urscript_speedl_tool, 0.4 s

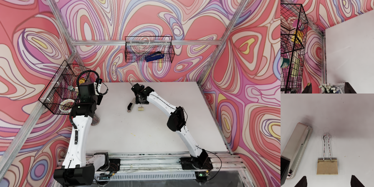R 9 790 563, -5 91 41, 100 5 0, 62. L -295 562 462, -28 54 79, 87 49 -3, 42. Camera 892, 0 77 64, 100 0 0

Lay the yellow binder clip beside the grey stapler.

halt
